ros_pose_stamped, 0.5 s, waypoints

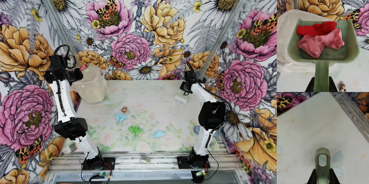R 511 -352 148, 52 -27 -81, -52 -85 -5, 18. L 443 424 367, 75 -4 -66, 20 -94 28, 19. Camera -125 56 884, 64 -1 -77, -1 -100 0
right_pose: {position: {x: 0.5109, y: -0.3518, z: 0.1480}, orientation: {x: 0.913, y: -0.267, z: 0.303, w: 0.060}}
right_gripper: {position: 0.0176}
left_pose: {position: {x: 0.4427, y: 0.4244, z: 0.3675}, orientation: {x: 0.900, y: 0.149, z: 0.401, w: 0.087}}
left_gripper: {position: 0.0191}

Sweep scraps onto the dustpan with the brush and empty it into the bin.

right_pose: {position: {x: 0.4243, y: -0.3808, z: 0.0602}, orientation: {x: 0.925, y: -0.378, z: -0.036, w: -0.016}}
right_gripper: {position: 0.0000}
left_pose: {position: {x: 0.4638, y: 0.3843, z: 0.3624}, orientation: {x: 0.798, y: 0.455, z: 0.326, w: 0.222}}
left_gripper: {position: 0.0000}
